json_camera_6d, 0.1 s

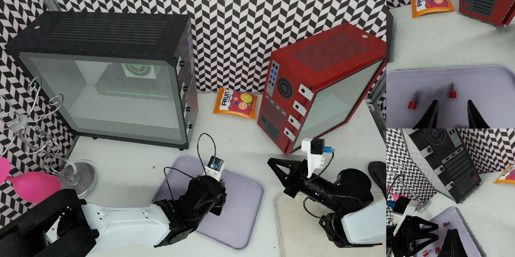R 212 92 649, -76 -46 45, 59 -22 77, 0. L 66 160 707, 42 -22 88, 88 33 -34, 37. Camera 725, -8 -62 -78
{"right": {"position": [0.212, 0.092, 0.649], "rotation": [0.254, -0.861, -0.441, 0.594, -0.221, 0.774], "gripper": 0.000}, "left": {"position": [0.066, 0.160, 0.707], "rotation": [0.211, -0.918, -0.334, 0.882, 0.327, -0.340], "gripper": 0.037}}

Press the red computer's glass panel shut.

{"right": {"position": [0.249, 0.091, 0.660], "rotation": [0.214, -0.864, -0.455, 0.644, -0.225, 0.731], "gripper": 0.000}, "left": {"position": [0.067, 0.166, 0.712], "rotation": [0.216, -0.920, -0.328, 0.878, 0.330, -0.348], "gripper": 0.038}}
